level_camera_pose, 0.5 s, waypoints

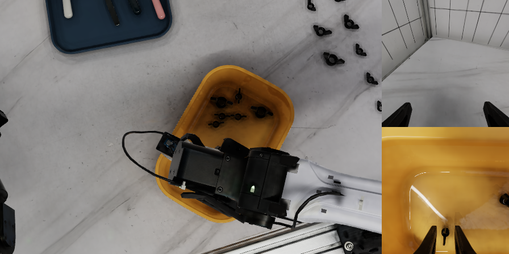R 33 740 31, -21 97 10, 47 1 88, 25. L -394 673 131, -57 32 76, 79 -3 61, 91. Camera 772, -1 99 15, 100 1 0
R508685258479597510547501588025 L401668283443532576579497561091

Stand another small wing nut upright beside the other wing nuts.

R510687257482598509547500588025 L401668283443532576579497561092
